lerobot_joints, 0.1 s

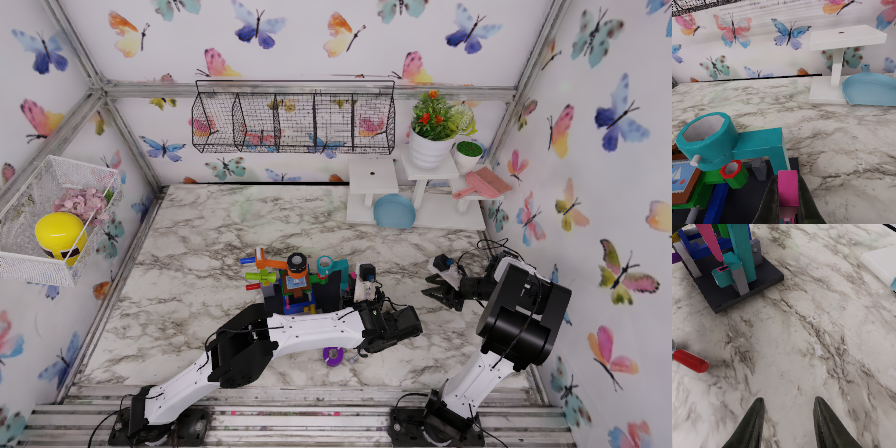R joints -31 105 61 -54 -54 -100, 312 -330 92, 35 74 -58, 91 -42 1, 35. L joints -73 142 118 -54 -76 -69, 301 -125 142, 95 23 -23, 20 -97 -14, 12. Camera -125 -75 881, 63 -1 -77, 0 -100 1
{"right_j1.pos": -30.6, "right_j2.pos": 104.9, "right_j3.pos": 60.9, "right_j4.pos": -53.5, "right_j5.pos": -53.8, "right_j6.pos": -99.8, "right_grip.pos": 37, "left_j1.pos": -72.8, "left_j2.pos": 141.9, "left_j3.pos": 118.4, "left_j4.pos": -53.7, "left_j5.pos": -76.3, "left_j6.pos": -68.9, "left_grip.pos": 12}

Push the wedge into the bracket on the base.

{"right_j1.pos": -30.6, "right_j2.pos": 104.9, "right_j3.pos": 60.9, "right_j4.pos": -53.5, "right_j5.pos": -53.8, "right_j6.pos": -99.8, "right_grip.pos": 37, "left_j1.pos": -72.6, "left_j2.pos": 143.9, "left_j3.pos": 119.2, "left_j4.pos": -53.6, "left_j5.pos": -75.0, "left_j6.pos": -69.0, "left_grip.pos": 0}
